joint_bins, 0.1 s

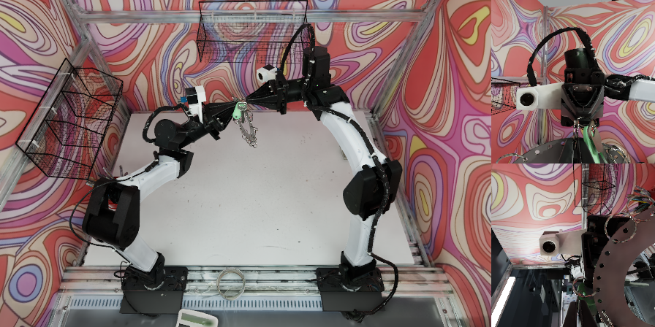R joints 19 111 116 -17 -83 79, 362 -1 435, -22 98 -3, -4 -4 -100, 2. L joints -20 92 59 68 47 -30, 356 43 415, 29 -88 38, -96 -28 6, 3. Camera -184 -1 937, 56 2 -83, 1 -100 -2

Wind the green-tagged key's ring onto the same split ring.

128 128 127 127 127 129 0 128 128 128 128 128 128 2
